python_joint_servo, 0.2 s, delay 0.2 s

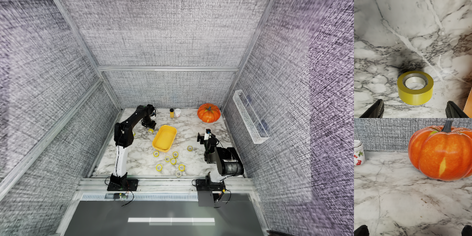R joints -1 89 12 63 -2 -2, 362 -307 98, 97 1 -24, 1 -100 3, 93. L joints -16 134 122 -76 0 4, 442 174 72, 2 0 -100, -35 -94 0, 67. Camera -123 -70 878, 65 0 -76, 0 -100 0
right.servo_j([-0.014, 1.549, 0.207, 1.105, -0.033, -0.027])
right.gripper.move(0.093)
left.servo_j([-0.287, 2.341, 2.122, -1.335, 0.008, 0.068])
left.gripper.move(0.067)

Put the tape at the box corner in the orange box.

left.servo_j([-0.286, 2.330, 1.943, -1.156, 0.013, 0.074])
left.gripper.move(0.068)
